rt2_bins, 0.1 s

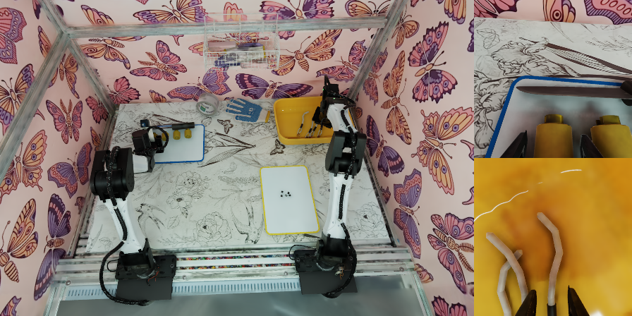R 584 -421 28, 38 -21 -90, -48 -88 1, 27. L 530 342 27, 86 7 -51, 8 -100 0, 48. Camera -150 -9 974, 51 -1 -86, -4 -100 -1

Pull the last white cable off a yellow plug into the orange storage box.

0 127 128 132 128 128 128 179 127 128 130 128 128 128 124
